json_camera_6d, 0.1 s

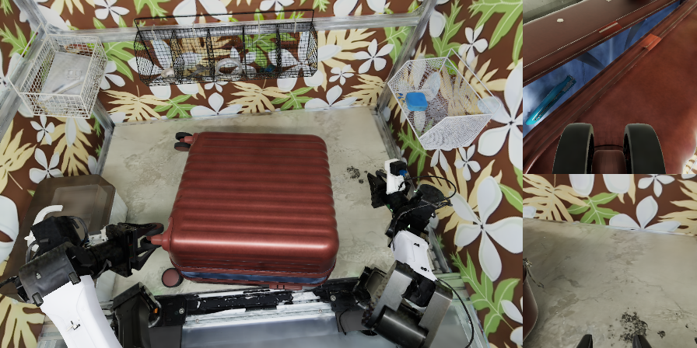R 338 6 840, -27 -66 70, 96 -25 14, 22. L -259 150 660, 50 -15 85, 3 -98 -19, 46. Camera 888, -2 -53 -85
{"right": {"position": [0.338, 0.006, 0.840], "rotation": [-0.083, -0.713, -0.697, 0.959, -0.248, 0.139], "gripper": 0.022}, "left": {"position": [-0.259, 0.150, 0.660], "rotation": [-0.866, -0.119, 0.486, 0.031, -0.982, -0.185], "gripper": 0.046}}

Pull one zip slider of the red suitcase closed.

{"right": {"position": [0.338, 0.006, 0.840], "rotation": [-0.083, -0.713, -0.696, 0.959, -0.247, 0.139], "gripper": 0.022}, "left": {"position": [-0.249, 0.155, 0.655], "rotation": [-0.846, -0.094, 0.526, 0.007, -0.986, -0.165], "gripper": 0.003}}
